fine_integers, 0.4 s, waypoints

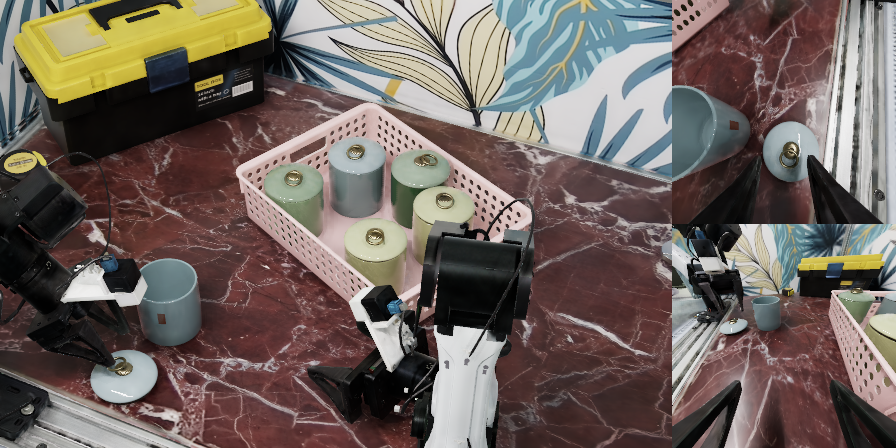R 202 -100 63, 21 95 -21, 98 -22 -2, 89. L 102 156 62, 15 -60 -79, -97 -22 -2, 49. Camera -595 -475 1060, 67 32 -67, 42 -91 -1
20223,-10011,6328,-15482,-12153,-12290,8908,10180,15616,6179,20664,-16569,7281,4941

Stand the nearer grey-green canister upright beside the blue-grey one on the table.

20261,-10023,6313,-15505,-12149,-12302,8940,11860,15706,14364,21448,-15856,7012,5368
